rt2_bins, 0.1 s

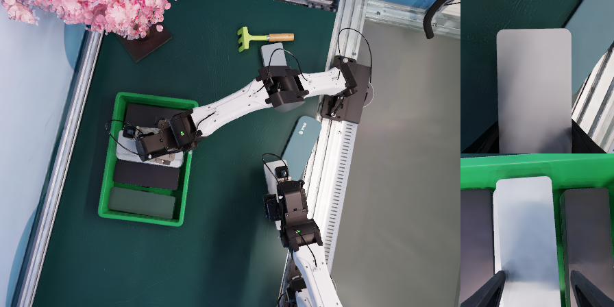R 493 -17 71, 47 1 -88, 2 -100 0, 76. L 110 54 70, 15 -37 -92, -92 -40 1, 68. Camera 250 88 1191, 3 -10 -99, -98 -22 0

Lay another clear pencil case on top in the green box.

0 120 119 129 128 129 119 47 140 129 129 129 127 137 98
